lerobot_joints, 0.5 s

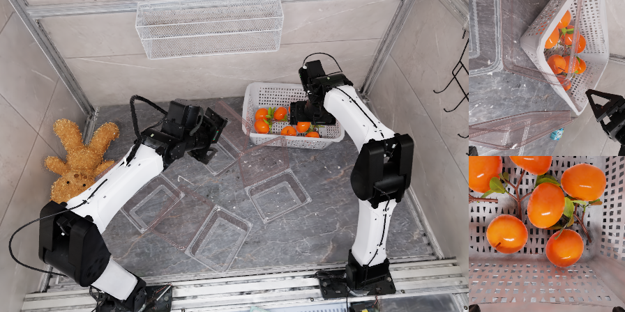R joints 11 116 107 -60 11 16, 470 -250 167, 37 -11 -92, -15 -99 6, 87. L joints -30 91 77 -27 13 -79, 378 41 240, 52 -56 -65, 45 -47 76, 92. Camera -126 24 889, 55 -2 -83, -7 -100 -2
{"right_j1.pos": 10.7, "right_j2.pos": 116.0, "right_j3.pos": 107.3, "right_j4.pos": -60.4, "right_j5.pos": 10.6, "right_j6.pos": 15.9, "right_grip.pos": 94, "left_j1.pos": -29.8, "left_j2.pos": 91.1, "left_j3.pos": 77.0, "left_j4.pos": -27.1, "left_j5.pos": 13.1, "left_j6.pos": -79.0, "left_grip.pos": 100}

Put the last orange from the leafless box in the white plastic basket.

{"right_j1.pos": 11.2, "right_j2.pos": 106.3, "right_j3.pos": 98.4, "right_j4.pos": -59.7, "right_j5.pos": 10.6, "right_j6.pos": 15.9, "right_grip.pos": 100, "left_j1.pos": -29.8, "left_j2.pos": 91.1, "left_j3.pos": 77.0, "left_j4.pos": -27.1, "left_j5.pos": 13.1, "left_j6.pos": -79.0, "left_grip.pos": 100}
